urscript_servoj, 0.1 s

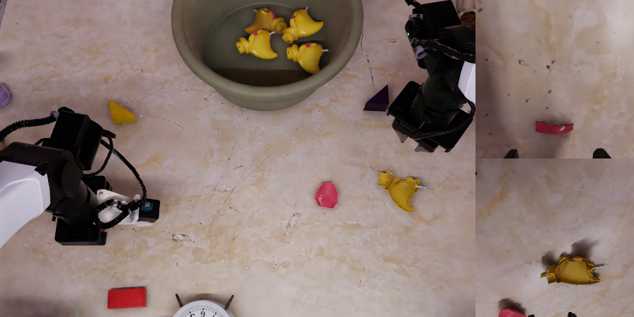R joints 11 105 85 -70 0 49, 333 -241 116, -2 0 -100, -62 -79 1, 22. L joints -11 82 45 -52 -1 78, 213 265 47, -1 0 -100, -100 -2 1, 50. Camera -7 -1 850, 39 4 -92, 2 -100 -4
servoj([0.1857, 1.8399, 1.4895, -1.2299, 0.0003, 0.8514]) # right
rq_move(195) # right
servoj([-0.1856, 1.4372, 0.7884, -0.9150, -0.0114, 1.3649]) # left
rq_move(120) # left

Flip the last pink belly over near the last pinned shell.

servoj([0.2482, 1.8025, 1.5318, -1.2593, 0.0031, 0.8427]) # right
rq_move(175) # right
servoj([-0.1753, 1.4472, 0.7749, -0.8890, -0.0117, 1.3753]) # left
rq_move(138) # left
